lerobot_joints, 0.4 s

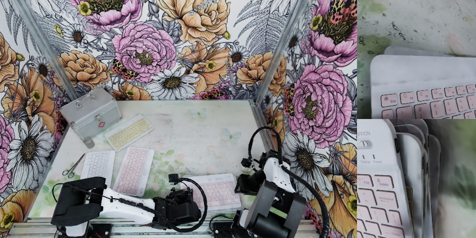R joints -30 73 40 -67 -17 -30, 144 -332 58, -1 34 -94, -4 -94 -34, 40. L joints -86 108 57 -5 -44 -78, 142 -101 61, 72 -36 -60, -9 -89 44, 41. Camera -147 -66 877, 65 0 -76, -1 -100 0
{"right_j1.pos": -30.1, "right_j2.pos": 73.3, "right_j3.pos": 40.1, "right_j4.pos": -67.1, "right_j5.pos": -17.2, "right_j6.pos": -30.0, "right_grip.pos": 42, "left_j1.pos": -86.0, "left_j2.pos": 107.5, "left_j3.pos": 57.1, "left_j4.pos": -4.7, "left_j5.pos": -43.6, "left_j6.pos": -78.4, "left_grip.pos": 44}

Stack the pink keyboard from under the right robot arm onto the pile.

{"right_j1.pos": -30.1, "right_j2.pos": 73.3, "right_j3.pos": 40.1, "right_j4.pos": -67.5, "right_j5.pos": -17.1, "right_j6.pos": -30.0, "right_grip.pos": 42, "left_j1.pos": -86.2, "left_j2.pos": 108.5, "left_j3.pos": 57.8, "left_j4.pos": -5.8, "left_j5.pos": -46.8, "left_j6.pos": -78.7, "left_grip.pos": 43}
